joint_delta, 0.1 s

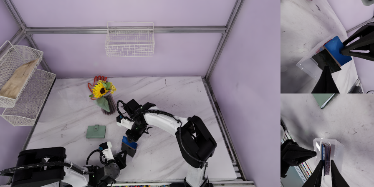R joints 41 103 74 -52 -21 -13, 231 -20 85, -13 36 -92, 80 -51 -32, 17. L joints -78 98 18 44 -42 -81, 173 13 47, 78 -46 -43, 3 -66 75, 0. Camera -115 -65 882, 63 -1 -78, -2 -100 0

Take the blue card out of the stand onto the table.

R510489491494505516489 L495503495492503495500
